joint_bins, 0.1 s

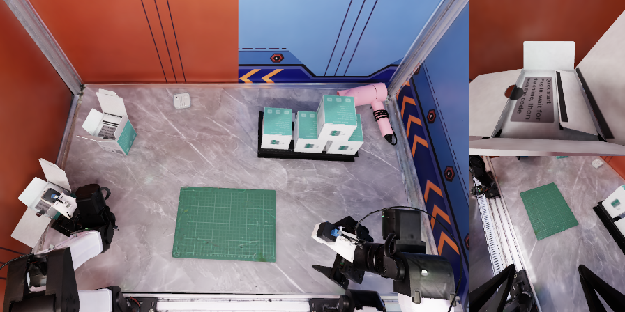R joints -4 45 55 -83 -38 -64, 135 -213 208, 29 59 -76, 91 -42 1, 93. L joints 11 87 21 27 -51 -28, 269 492 73, 33 86 -38, 92 -38 -5, 81. Camera 6 -14 950, 44 1 -90, 1 -100 -1

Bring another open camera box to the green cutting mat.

128 128 128 129 128 129 255 127 125 130 123 127 126 203
